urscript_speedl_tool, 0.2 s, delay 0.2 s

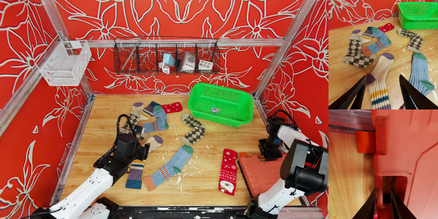R 506 831 396, 14 99 -4, 8 -5 -100, 28. L -114 738 421, 27 59 76, 94 0 -34, 70. Camera 875, -1 76 65, 100 1 0

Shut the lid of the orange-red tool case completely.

speedl(in_tool([0.011, 0.001, -0.063, 0.00, 0.00, 0.00]), a=5) # right
rq_move(177) # right
speedl(in_tool([0.000, 0.000, 0.000, 0.00, 0.00, 0.00]), a=5) # left
rq_move(60) # left
